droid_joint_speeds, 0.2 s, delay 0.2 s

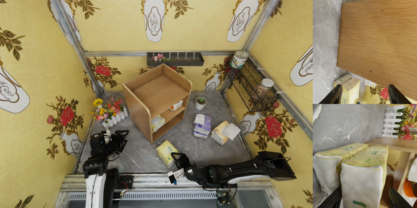R joints 91 58 11 11 42 -65, 112 -49 91, 67 61 -43, 30 30 90, 69. L joints 8 25 34 -44 37 -67, 199 234 205, 73 -49 -47, 40 -25 88, 68. Camera -128 58 902, 63 0 -77, -1 -100 -1

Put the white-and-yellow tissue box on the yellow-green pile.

[0.04, -0.35, 0.57, -0.89, 0.09, 0.02, 0.00, 0.00, 0.00, 0.00, 0.00, 0.00, 0.00, 0.23]
